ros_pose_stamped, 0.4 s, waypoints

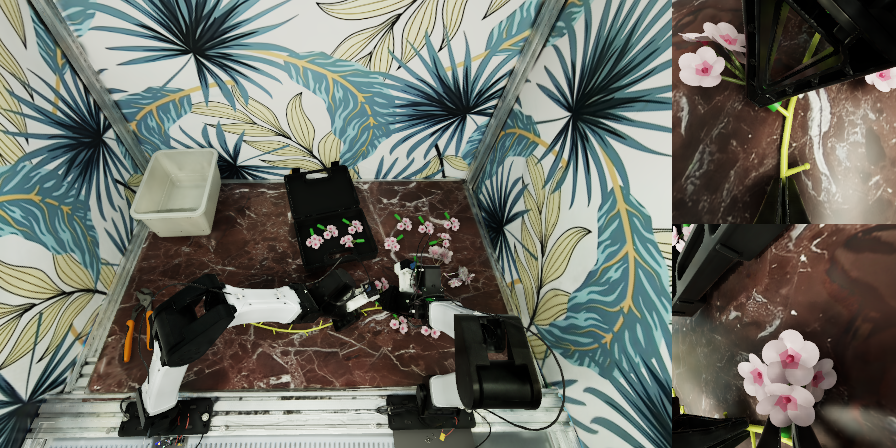R 278 -214 21, 44 56 -70, -1 -78 -63, 9. L 244 -148 14, 19 -59 -78, -95 -31 0, 5. Camera -99 -74 880, 60 -2 -80, -2 -100 1
right_pose: {position: {x: 0.2781, y: -0.2143, z: 0.0207}, orientation: {x: -0.919, y: 0.080, z: -0.210, w: 0.323}}
right_gripper: {position: 0.0092}
left_pose: {position: {x: 0.2437, y: -0.1476, z: 0.0138}, orientation: {x: 0.763, y: -0.555, z: 0.268, w: 0.194}}
left_gripper: {position: 0.0045}

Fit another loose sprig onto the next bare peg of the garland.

right_pose: {position: {x: 0.2468, y: -0.2073, z: 0.0054}, orientation: {x: -0.923, y: 0.077, z: -0.194, w: 0.324}}
right_gripper: {position: 0.0022}
left_pose: {position: {x: 0.2466, y: -0.1403, z: -0.0100}, orientation: {x: 0.773, y: -0.552, z: 0.257, w: 0.179}}
left_gripper: {position: 0.0000}
